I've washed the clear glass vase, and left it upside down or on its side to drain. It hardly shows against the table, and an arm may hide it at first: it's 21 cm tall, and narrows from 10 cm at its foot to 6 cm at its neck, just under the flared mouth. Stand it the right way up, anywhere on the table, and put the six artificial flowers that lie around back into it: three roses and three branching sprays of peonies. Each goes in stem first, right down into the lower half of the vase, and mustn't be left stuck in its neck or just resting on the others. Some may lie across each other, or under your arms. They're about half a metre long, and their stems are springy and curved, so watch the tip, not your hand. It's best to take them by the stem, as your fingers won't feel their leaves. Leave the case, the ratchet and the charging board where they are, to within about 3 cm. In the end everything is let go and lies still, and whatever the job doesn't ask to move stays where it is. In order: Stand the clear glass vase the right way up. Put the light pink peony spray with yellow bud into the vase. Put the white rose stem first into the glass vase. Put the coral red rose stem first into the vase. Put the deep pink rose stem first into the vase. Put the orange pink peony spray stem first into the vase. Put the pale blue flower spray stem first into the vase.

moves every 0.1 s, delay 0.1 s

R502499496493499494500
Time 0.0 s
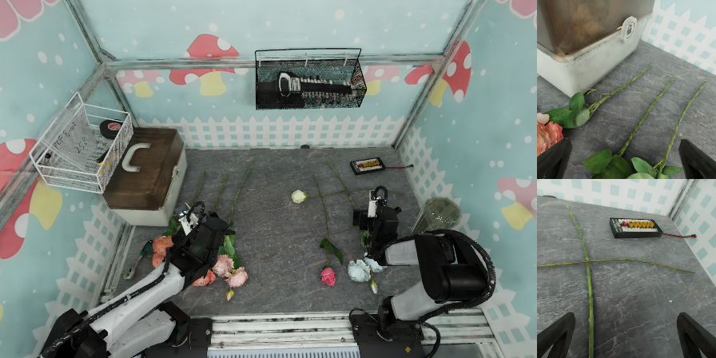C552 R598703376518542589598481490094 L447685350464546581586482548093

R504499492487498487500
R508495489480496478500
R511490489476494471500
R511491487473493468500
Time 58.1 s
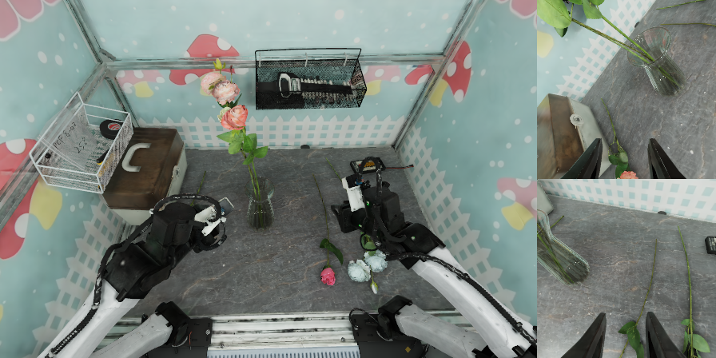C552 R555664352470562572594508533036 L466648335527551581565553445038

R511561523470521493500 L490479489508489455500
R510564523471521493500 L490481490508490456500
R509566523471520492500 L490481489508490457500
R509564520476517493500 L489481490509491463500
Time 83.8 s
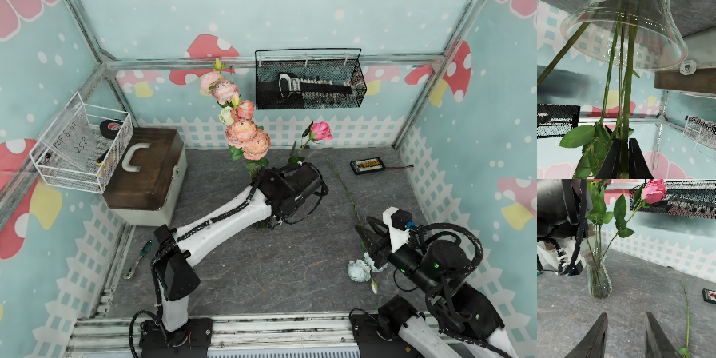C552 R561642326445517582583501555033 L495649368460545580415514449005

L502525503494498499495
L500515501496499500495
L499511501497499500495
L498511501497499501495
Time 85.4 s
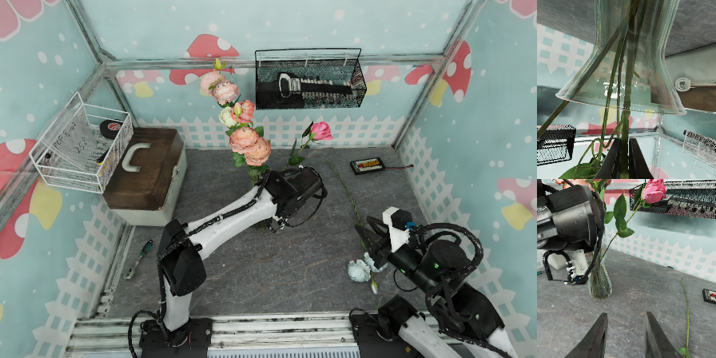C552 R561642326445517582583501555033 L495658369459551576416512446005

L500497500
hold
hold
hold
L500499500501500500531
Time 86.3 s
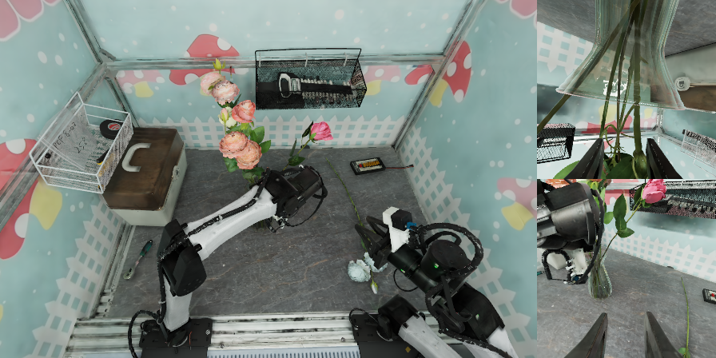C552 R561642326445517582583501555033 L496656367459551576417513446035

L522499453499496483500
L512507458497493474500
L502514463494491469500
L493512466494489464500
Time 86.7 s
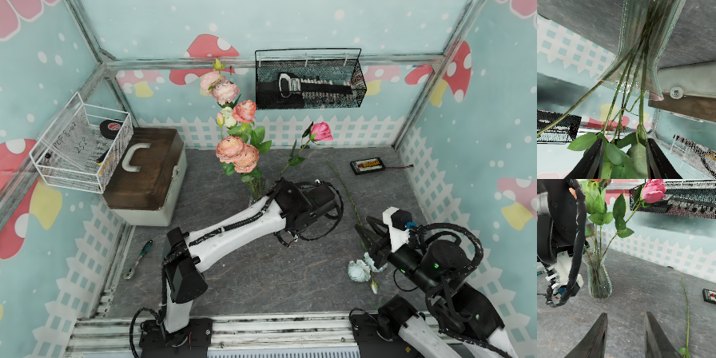C552 R561642326445517582583501555033 L503654355466555576421527445035

L491507468495489460500
L494506470496489457500
L498509471495490457500
L502510472495491457500
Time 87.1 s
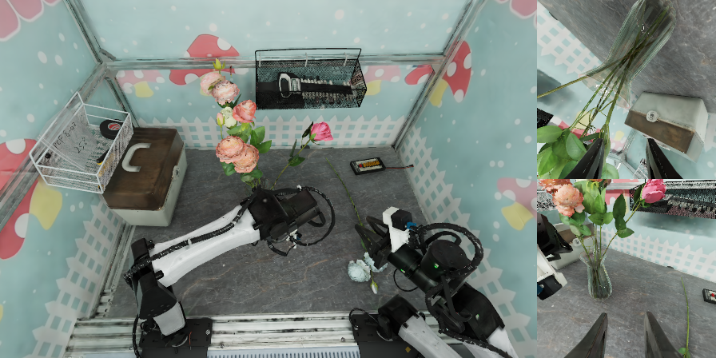C552 R561642326445517582583501555033 L496655346480567571440549437035

L503510473495491457500
L504509474495492456500
L504507475495492456500
L505505477495492456500
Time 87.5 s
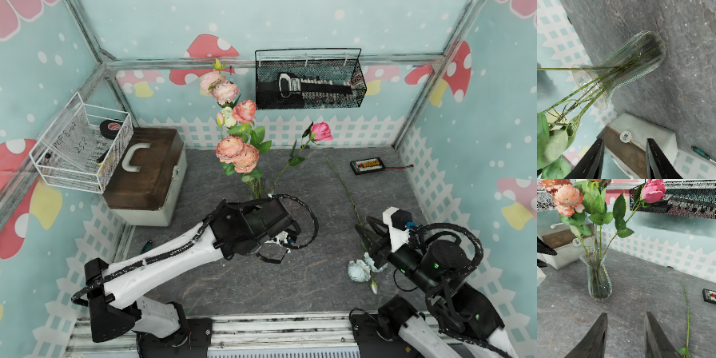C552 R561642326445517582583501555033 L492658337500573569469565431035

L505503479495492456500
R501511512494502497500 L504502482494493456500
R502522524487505494500 L504501484494493456500
R507538541478509490500 L502497487493493456500
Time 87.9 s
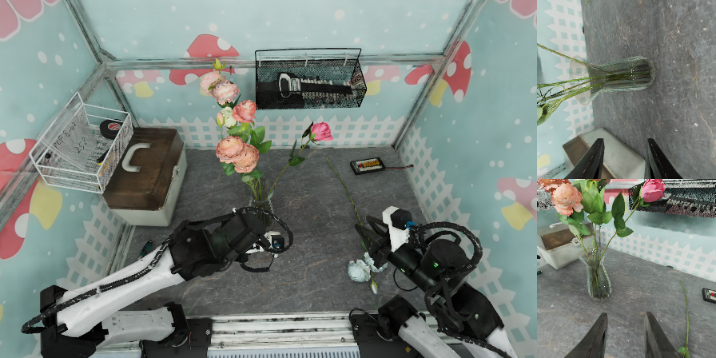C552 R562644328447520583584501554033 L488660330522570568501569428035

R509546549473510488500 L503494489493493456500
R518547552472510488500 L502491491494494456500
R524546553472511488500 L502490491494494456500
R529545552473510489500 L501488492495494456500
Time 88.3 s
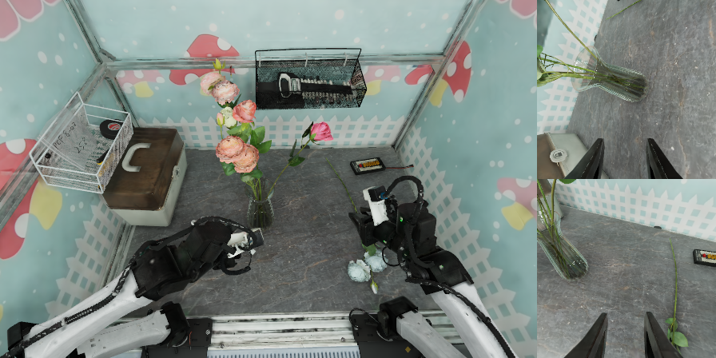C552 R567661345465552578592503540033 L483660326540561569535559427035

R530545552473509490500 L500485492495495456500
R532548550473508490500 L499483492496495456500
R534547549474509491500 L498482492496495456500
R534549547476508491500 L497482491497496457500
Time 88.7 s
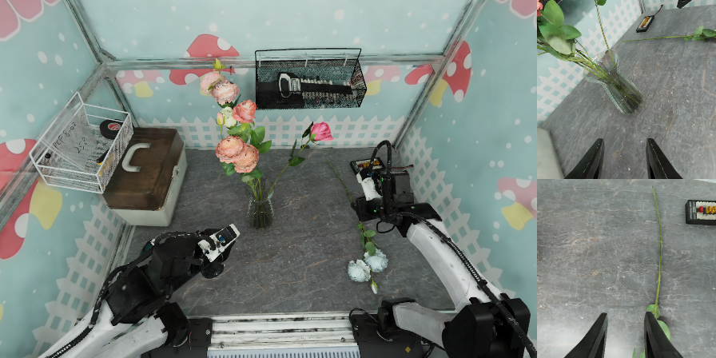C552 R576679364481579559596504527033 L478657324553543573563538432035

R536552546476509491500 L495481490497496457500
R530551539480507492500 L494483491499497462500
R523549532484505494500 L494485492501497468500
R513531515490502496500 L499488495502500478500
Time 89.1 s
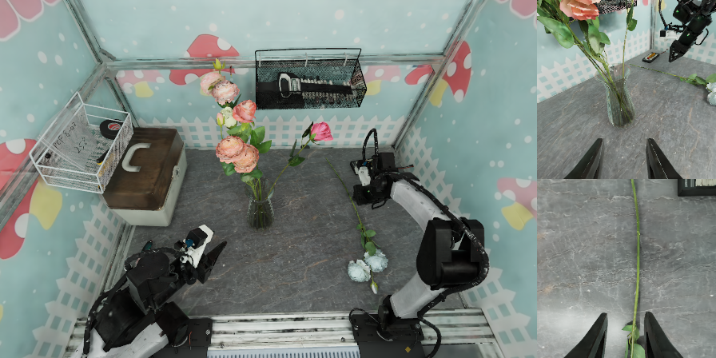C552 R586697381491591540598502517033 L473655321558523578578510439035

R507514505495501497500 L504490497502502486500
R504500501 L506491499502503492500
R503497501 L507493499502504494500
R503496502 L507494499503504495500
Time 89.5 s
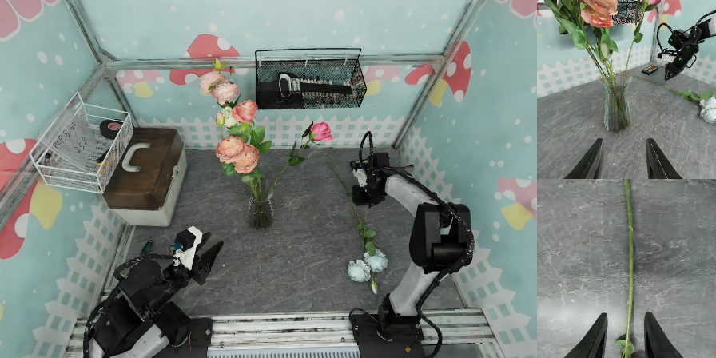C552 R588704383494594534599501516033 L471653320558516580581501441035

R503496501 L507494499503503496500
R502498500 L506494499503503497500
R502501498 L504494499502502498500
R501502496 L501496500
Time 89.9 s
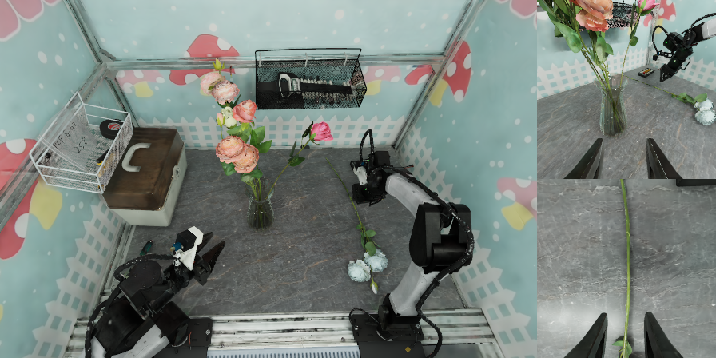C552 R588702384495593535599500516033 L473652320561513578579499439035

R501502497
R500502498
hold
hold
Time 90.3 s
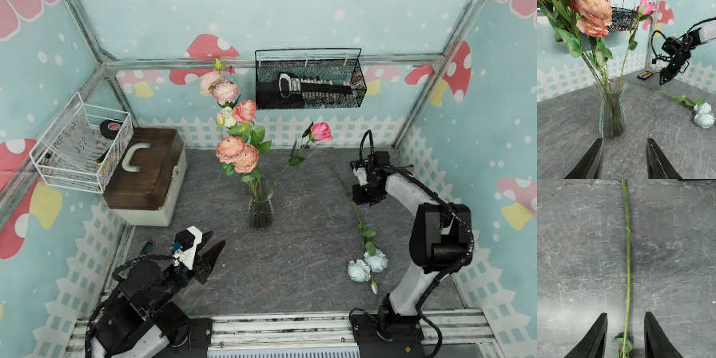C552 R588702383495594534599500516033 L473651320561512578579499438035

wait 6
R500512506
R500524512502500501500
R500532516
R500533516
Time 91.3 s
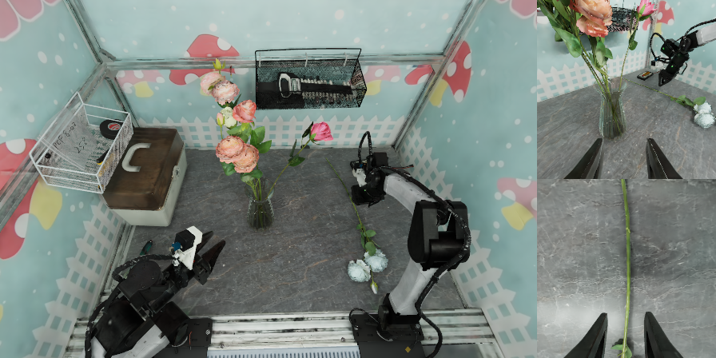C552 R588706385495594533599500516033 L473652320561512578579499438035

R499529512
R499525509
R498521506
R498519504501500501500
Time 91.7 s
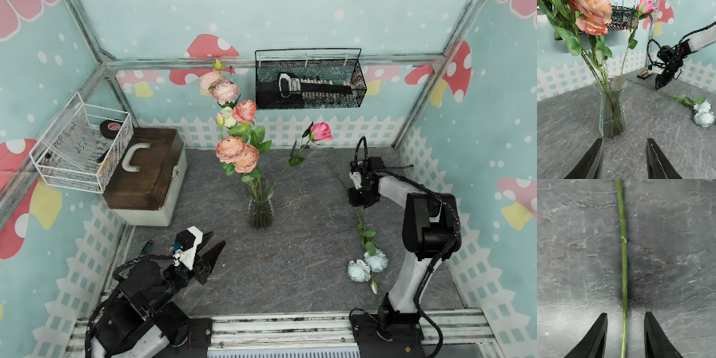C552 R588715389495594534599499516033 L473652320561513578579499438035

R498517502
R498516500499500501500
R498513498
R498511497
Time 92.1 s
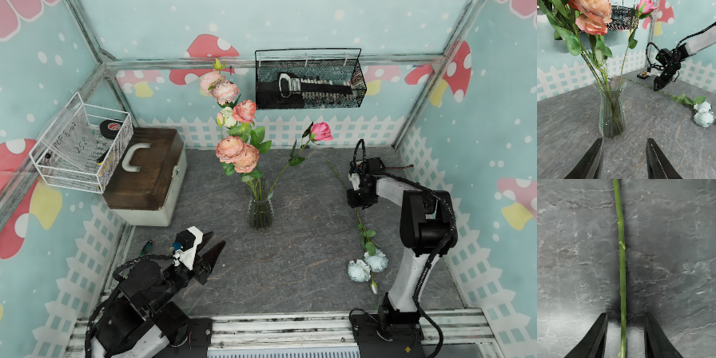C552 R588719390495594535599499516033 L473652320561513578579499438035

R498508498
R498508497
R497508496
R498509496
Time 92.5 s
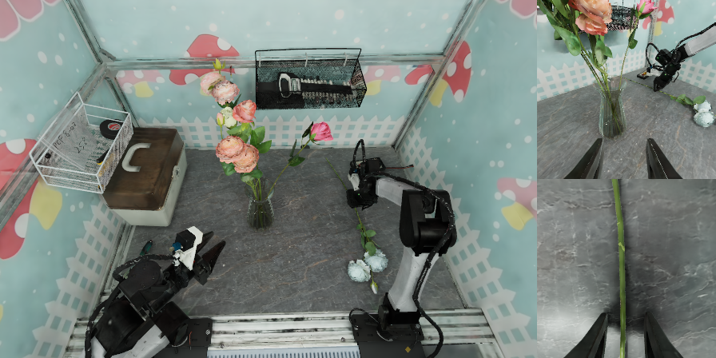C552 R588719391495594535599499516033 L473652320561513578579499438035

R498509496
R497509495
R498509494498500501480
R498509493497500501480
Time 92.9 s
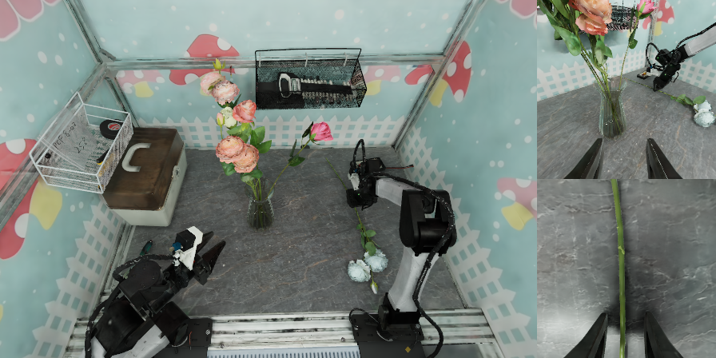C552 R588719391495593536599499516029 L473652320561513578579499438035

R499509493497500500475
R500509492497500499485
R501509492496500499500
R502509492496500499500
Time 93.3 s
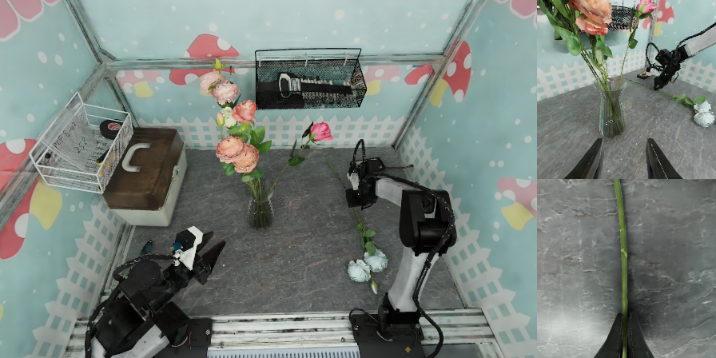C552 R587719392493593537599501517004 L473652320561513578579499438035

R502496487495501499500
R501483483493501499497
R504458484493495494497
R508433487495490488497
R509413499501483481497
R507402512508478477497
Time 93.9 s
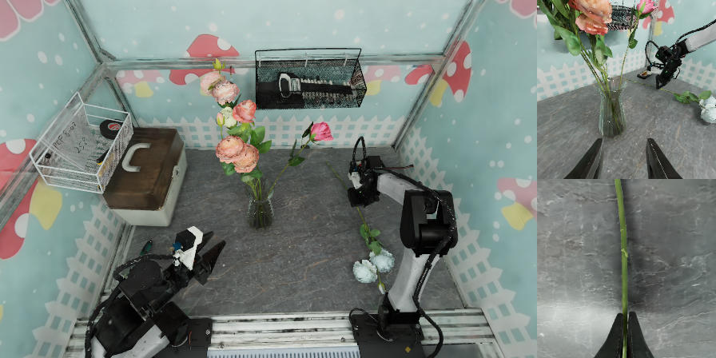C552 R589713389497595530598496521004 L473652320561513578579499438035

R503406508510474474497
R500415498508472473497
R501421482506473471497
R502420475506473470497
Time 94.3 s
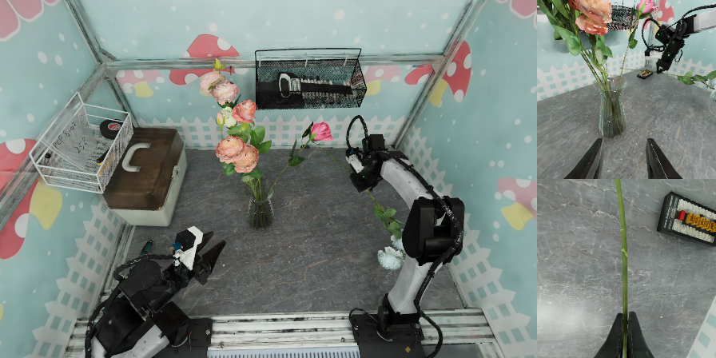C552 R589690393510592539587473542004 L473652320561513578579499438035

R501417469507473469497
R500415465508474469497
R499417463508474469497
R499420462508475469497
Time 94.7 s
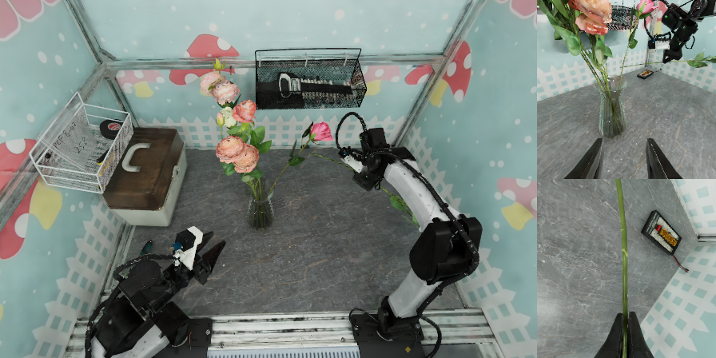C552 R587671385522585547561450561004 L473652320561513578579499438035

R498423462508476469497
R496425463509476468497
R493424464510476469497
R492422464511477469497
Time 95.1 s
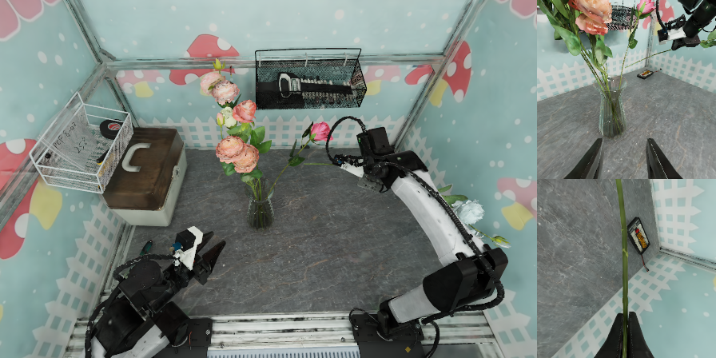C552 R583653375529575560527434570004 L473652320561513578579499438035

R490421463512477470497
R490422461512477470497
R489424460513478470497
R489425459513478471497
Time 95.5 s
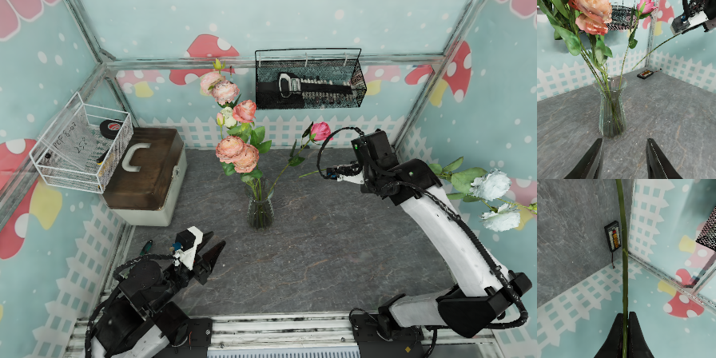C552 R575635366528560575487425565004 L473652320561513578579499438035

R484426463515479472497
R482425466517480473497
R469428476520483477497
R458430484521485480497
